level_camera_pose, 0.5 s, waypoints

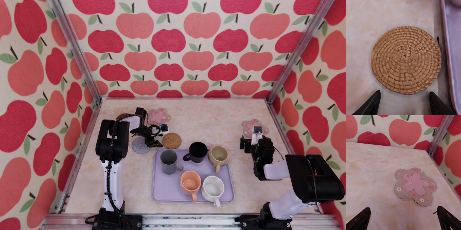R 414 790 508, 19 35 92, 97 -18 -14, 93. L -68 869 542, 66 75 3, 5 0 -100, 68. Camera 882, 0 77 64, 100 0 0
R604698377519535592597482486093 L483717385566575503505500400068

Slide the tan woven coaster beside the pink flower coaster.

R604697377 L492718387562575521533500406067
